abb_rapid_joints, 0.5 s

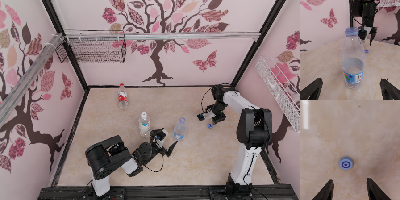R joints 1 116 92 -65 0 -107, 390 -303 71, 2 0 -100, 96 29 2, 55. L joints -56 103 21 78 -8 2, 252 -21 125, 68 -73 -6, -74 -67 -5, 92. Camera -137 74 874, 65 0 -76, -1 -100 -1
T_ROB_R: MoveAbsJ [0.7,116.3,92.0,-64.9,0.0,-107.2], vmax, fine, tool0;
T_ROB_R: g_MoveTo 55.3;
T_ROB_L: MoveAbsJ [-56.0,103.4,20.9,78.4,-8.0,1.8], vmax, fine, tool0;
T_ROB_L: g_MoveTo 92.3;

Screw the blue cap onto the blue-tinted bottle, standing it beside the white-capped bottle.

T_ROB_R: MoveAbsJ [0.3,118.6,91.2,-63.7,0.5,-109.5], vmax, fine, tool0;
T_ROB_R: g_MoveTo 55.7;
T_ROB_L: MoveAbsJ [-58.4,108.8,24.1,82.0,-13.0,-0.6], vmax, fine, tool0;
T_ROB_L: g_MoveTo 93.2;
